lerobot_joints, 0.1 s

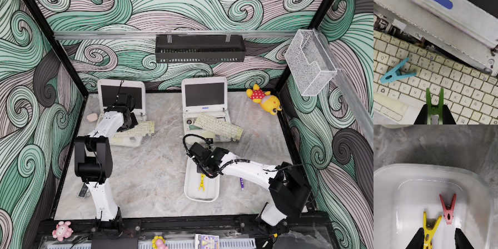R joints 51 94 61 -45 16 53, 241 -85 79, 35 -4 -94, -7 -100 2, 34. L joints -4 116 88 -42 -10 -26, 462 299 82, 35 14 -93, 40 -92 1, 16. Camera -111 33 987, 53 -3 -84, -3 -100 1
{"right_j1.pos": 51.0, "right_j2.pos": 94.4, "right_j3.pos": 60.8, "right_j4.pos": -45.3, "right_j5.pos": 16.4, "right_j6.pos": 53.0, "right_grip.pos": 36, "left_j1.pos": -4.3, "left_j2.pos": 115.7, "left_j3.pos": 87.5, "left_j4.pos": -42.0, "left_j5.pos": -9.9, "left_j6.pos": -26.0, "left_grip.pos": 18}

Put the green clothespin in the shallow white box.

{"right_j1.pos": 50.7, "right_j2.pos": 92.3, "right_j3.pos": 63.3, "right_j4.pos": -49.3, "right_j5.pos": 16.6, "right_j6.pos": 52.9, "right_grip.pos": 37, "left_j1.pos": -4.3, "left_j2.pos": 116.1, "left_j3.pos": 87.8, "left_j4.pos": -42.2, "left_j5.pos": -10.0, "left_j6.pos": -26.0, "left_grip.pos": 0}
